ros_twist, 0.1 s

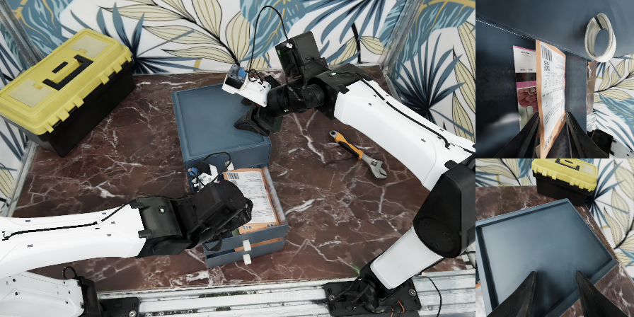R 349 -46 239, 34 66 -67, 94 -32 16, 60. L 172 -27 137, 50 -51 -70, 13 -76 64, 36. Camera -121 1 777, 55 -4 -83, -7 -100 0

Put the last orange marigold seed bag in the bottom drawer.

right_twist: {linear: {x: 0.000, y: 0.000, z: 0.000}, angular: {x: 0.00, y: 0.00, z: 0.00}}
right_gripper: {position: 0.060}
left_twist: {linear: {x: 0.007, y: -0.015, z: 0.023}, angular: {x: -0.36, y: -0.06, z: 0.00}}
left_gripper: {position: 0.036}
